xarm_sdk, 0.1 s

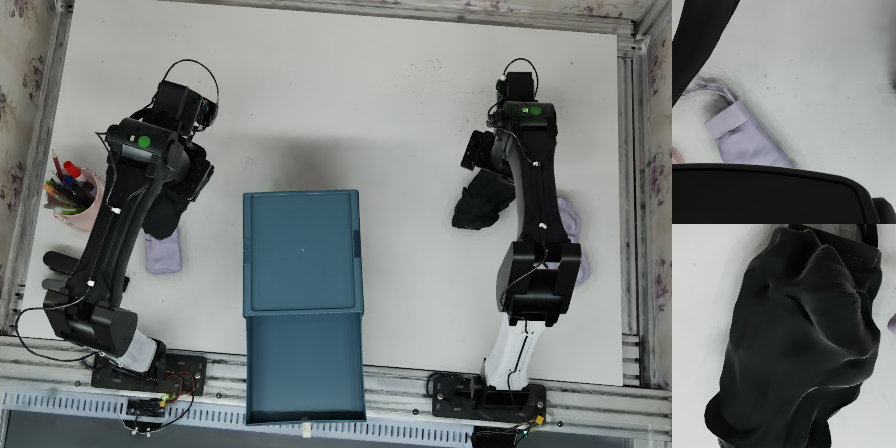R 386 -288 115, -1 -5 -100, -30 -95 4, 87. L 306 244 227, 17 2 -99, -40 -91 -9, 55. Camera -83 -37 1455, 26 2 -97, 8 -100 0
right.set_servo_cartesian([386.5, -288.2, 114.7, 177.4, -0.5, -17.5])
right.set_gripper_position(827)
left.set_servo_cartesian([306.1, 243.6, 226.7, -174.9, -8.2, -24.7])
left.set_gripper_position(526)

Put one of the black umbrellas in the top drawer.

right.set_servo_cartesian([401.3, -296.7, 98.1, 179.0, -0.3, -26.2])
right.set_gripper_position(832)
left.set_servo_cartesian([294.3, 237.8, 265.8, -171.8, -13.3, -36.9])
left.set_gripper_position(130)
